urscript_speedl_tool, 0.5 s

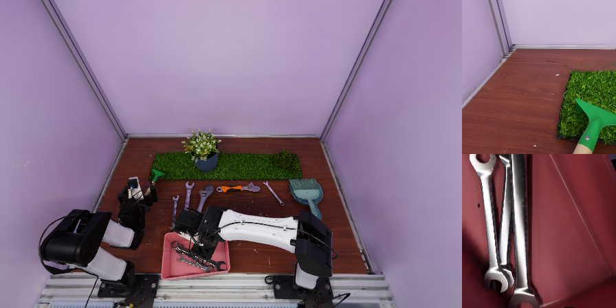R -94 772 235, -15 99 6, 39 0 92, 28. L -396 772 479, -28 14 95, 96 12 26, 93. Camera 886, -1 76 65, 100 1 0

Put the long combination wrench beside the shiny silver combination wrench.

speedl(in_tool([0.003, -0.003, 0.058, -0.01, 0.00, 0.00]), a=5) # right
rq_move(177) # right
speedl(in_tool([0.000, 0.000, 0.000, 0.00, 0.00, 0.00]), a=5) # left
rq_move(0) # left
